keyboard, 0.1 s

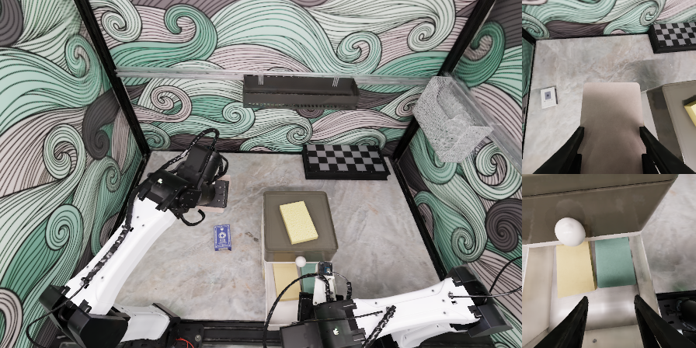R 159 727 215, 4 77 64, 100 1 -7, 59. L -115 587 445, 12 78 61, 99 -5 -13, 58. Camera 877, 2 75 66, 100 -2 0

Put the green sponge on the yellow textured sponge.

R> w1 L> x5
